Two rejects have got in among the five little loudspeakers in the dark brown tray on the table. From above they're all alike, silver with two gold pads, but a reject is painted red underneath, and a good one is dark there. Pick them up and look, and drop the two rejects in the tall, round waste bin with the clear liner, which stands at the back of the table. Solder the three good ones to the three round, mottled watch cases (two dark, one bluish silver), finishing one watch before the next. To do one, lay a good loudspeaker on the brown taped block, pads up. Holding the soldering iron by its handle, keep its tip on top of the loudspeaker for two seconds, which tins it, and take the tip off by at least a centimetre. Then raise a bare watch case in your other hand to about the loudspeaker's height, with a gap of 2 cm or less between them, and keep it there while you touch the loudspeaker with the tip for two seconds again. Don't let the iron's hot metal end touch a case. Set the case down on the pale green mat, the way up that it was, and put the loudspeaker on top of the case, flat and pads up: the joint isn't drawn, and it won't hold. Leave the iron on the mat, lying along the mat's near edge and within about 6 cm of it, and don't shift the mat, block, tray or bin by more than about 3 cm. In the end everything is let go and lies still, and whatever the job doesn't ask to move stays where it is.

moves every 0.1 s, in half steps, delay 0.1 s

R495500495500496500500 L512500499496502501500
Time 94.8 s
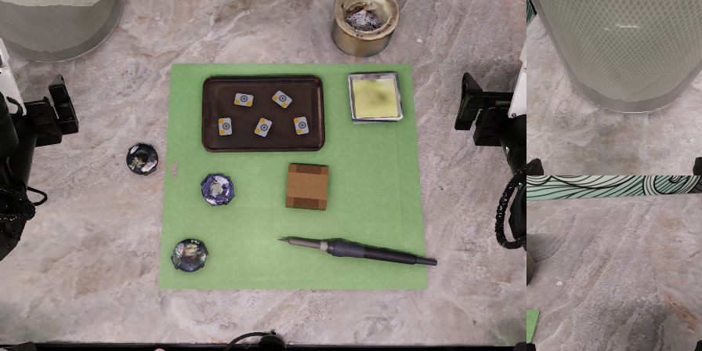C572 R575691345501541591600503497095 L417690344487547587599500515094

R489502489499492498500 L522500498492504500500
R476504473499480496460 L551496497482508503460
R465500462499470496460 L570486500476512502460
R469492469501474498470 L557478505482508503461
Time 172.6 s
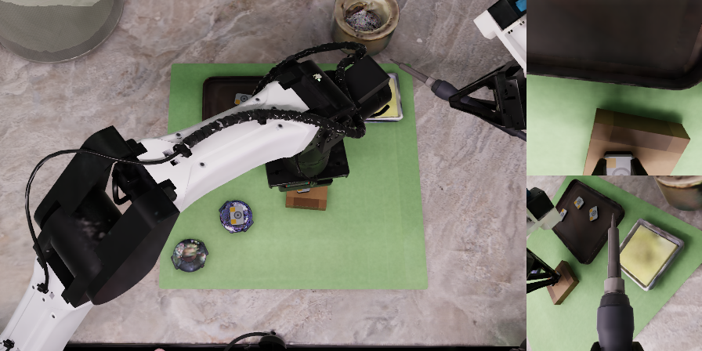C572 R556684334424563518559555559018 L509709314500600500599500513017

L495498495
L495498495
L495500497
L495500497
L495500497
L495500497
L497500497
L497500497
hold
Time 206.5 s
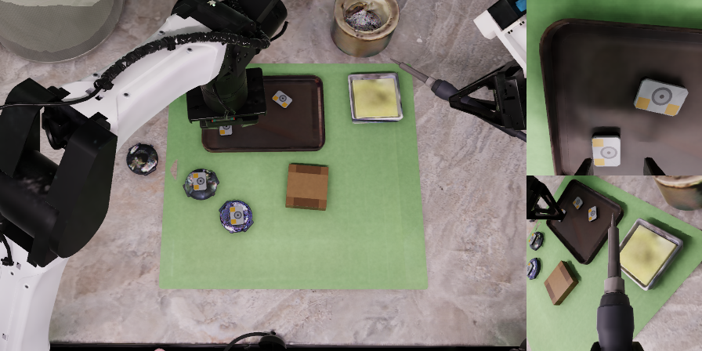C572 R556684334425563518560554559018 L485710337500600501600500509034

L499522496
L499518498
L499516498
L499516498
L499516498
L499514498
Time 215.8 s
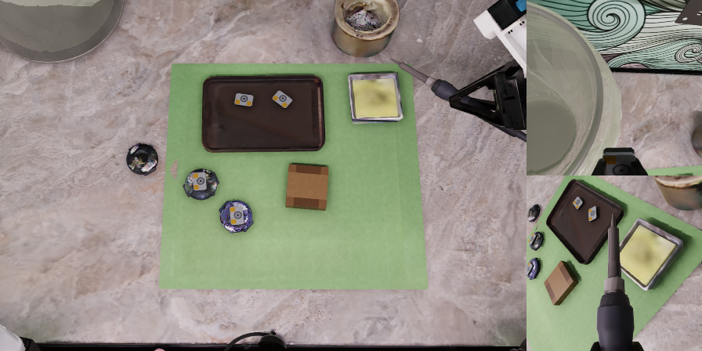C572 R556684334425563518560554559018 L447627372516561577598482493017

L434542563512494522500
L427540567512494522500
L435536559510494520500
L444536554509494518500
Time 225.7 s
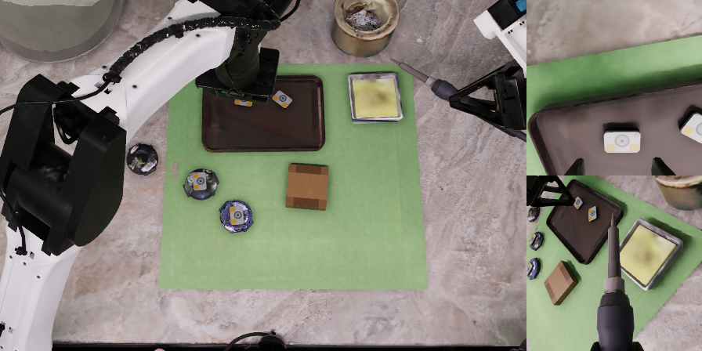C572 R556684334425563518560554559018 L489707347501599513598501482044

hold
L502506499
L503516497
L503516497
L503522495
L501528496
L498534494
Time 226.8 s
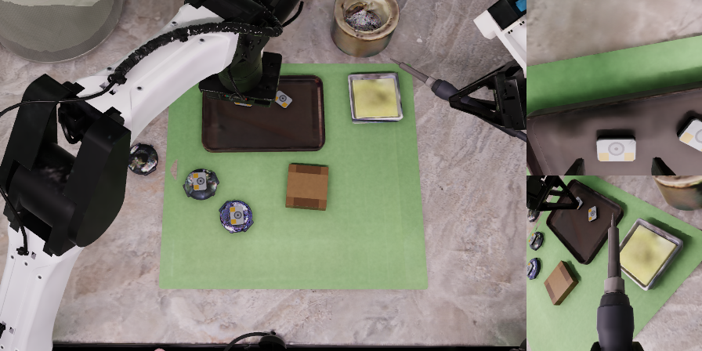C572 R556684334425563518560554559018 L490709347502599513598500482044

L497530495
L496528493
L497524495
L497522495
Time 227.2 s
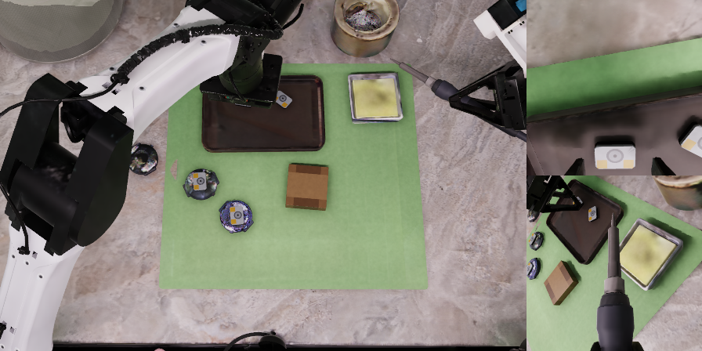C572 R556684334425563518560554559018 L490710347502599514598500482044

L497522495
L496522493
L497520495
L497512497
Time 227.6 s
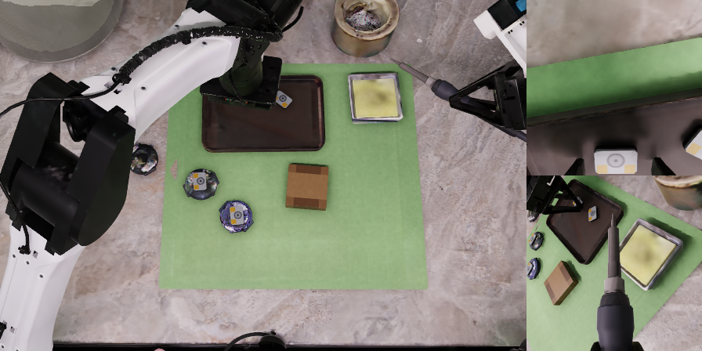C572 R556684334425563518560554559018 L490712346502599513598501482044

hold
hold
hold
L500502500499500498474
L500502500499500498474
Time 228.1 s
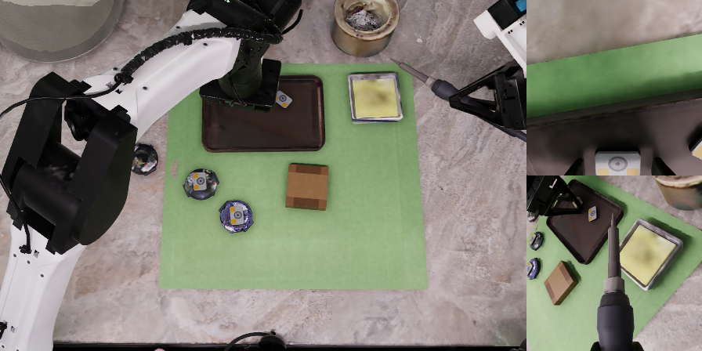C572 R556684334425563518560554559018 L490713346502599512598500482038

L496502499498500501486
L496502499498500501494
L496502499499500502494
L497502497499500502494
L500488500502500499504
L501474504505500497500
L503454505509500494500
L506434509512500491500
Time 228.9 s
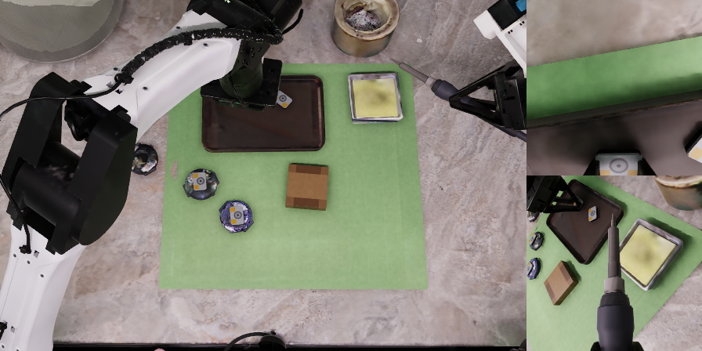C572 R556684334425563518560554559018 L490713346502599513598500482025

L513418503511502480500
L518402499511502470500
L536388486511504458500
L549384481511504447500
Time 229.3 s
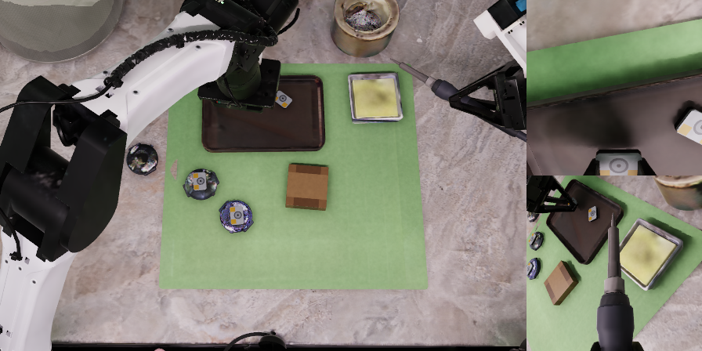C572 R556684334425563518560554559018 L491709344508599513598495482025

L556386477512504443500
L562390475511504439500
L566392474510502437500
L567390474510504437500
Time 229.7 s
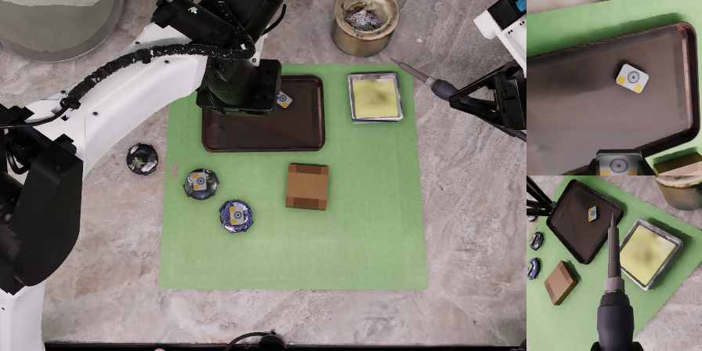C572 R556684334425563518560554559018 L496699338529595513594473480025

L565394478511504441500
L560398484511504447500
L550410493511502456500
L541420497511502464500
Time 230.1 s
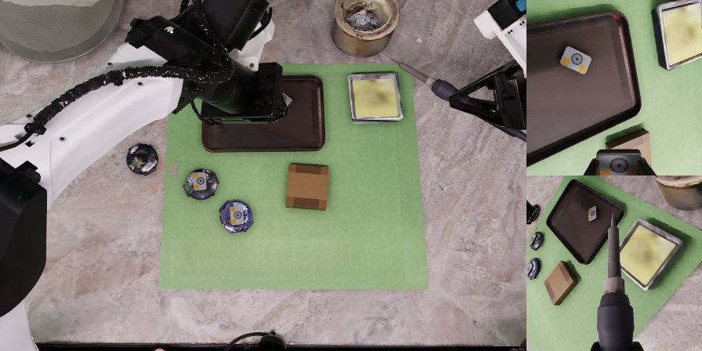C572 R556684334425563518560554559018 L502691333549586512586453481025

L531430500512502474500
L526436503511502480500
L520440505512502482500
L518442506512502484500
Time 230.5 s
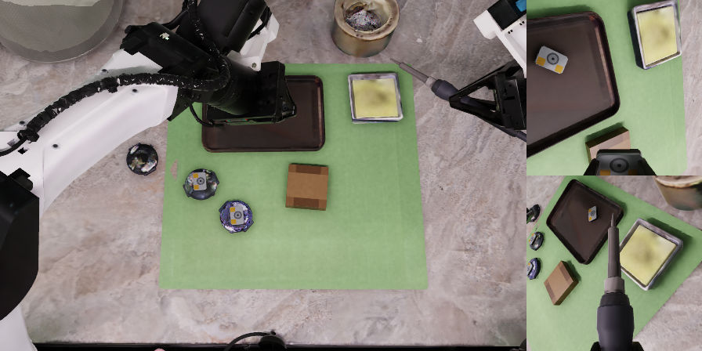C572 R556684334425563518560554559018 L504689332555583512583447481025

L516442506513502486500
L514442507513502486500
L512448507511502489500
L510464506508502492500
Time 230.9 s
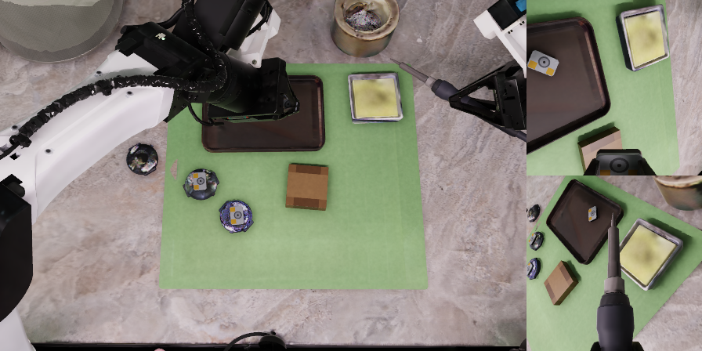C572 R556684334425563518560554559018 L505685332558580514581445480025

L507486504
L505496505
L503498503
L503498505
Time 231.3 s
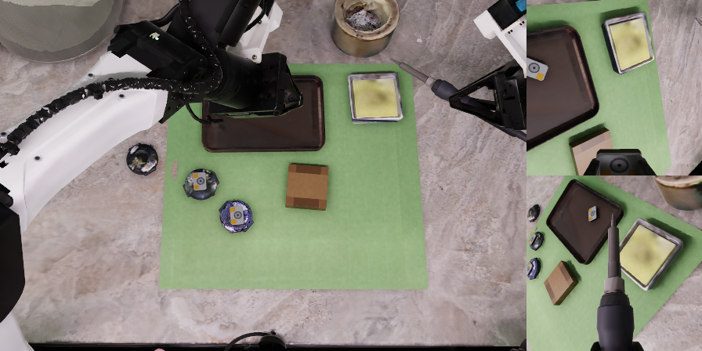C572 R556684334425563518560554559018 L506682332560578515579443478025

L503500503
L501500504
L501504502
L498506501
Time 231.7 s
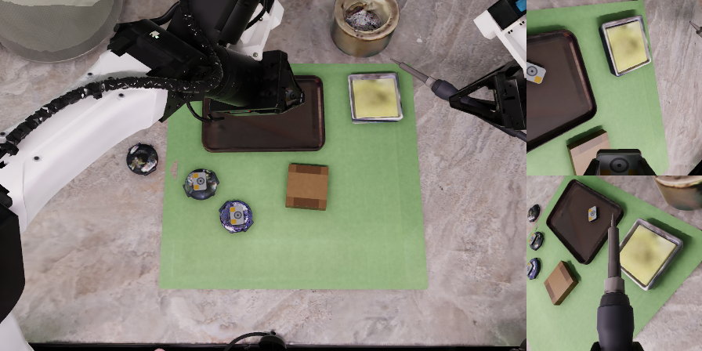C572 R556684334425563518560554559018 L506681333561578516579443477025

L498506501
L498508501
L498508501
L500512494498500507500
L501516489497500511500
L504530476496502522500
L501542465493502535500
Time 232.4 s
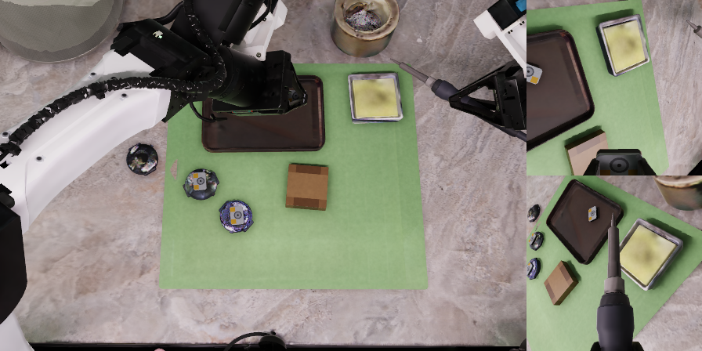C572 R556684334425563518560554559018 L508681332560578516579444477025

L498556453490502548500
L492566448488502557500
L487570443488502563500
L478574442489500565500
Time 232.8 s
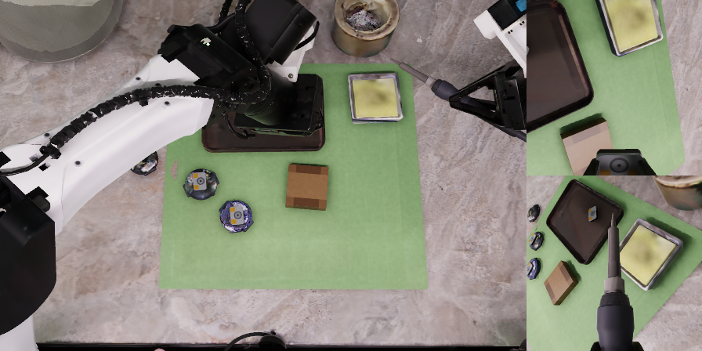C572 R556684334425563518560554559018 L513687325546588511587458474025

L470572444489500567500
L465570447489500565500
L459566457491498560500
L456560466493498552500
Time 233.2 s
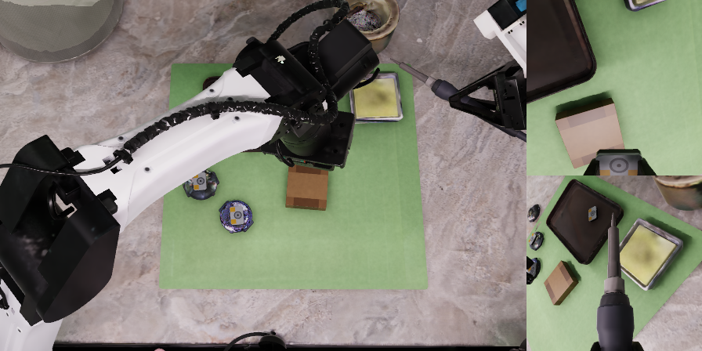C572 R556684334425563518560554559018 L516696317523597505594479471025

L454546475494496541500
L458536484496496530500
L462530490496496524500
L467530492497496519500
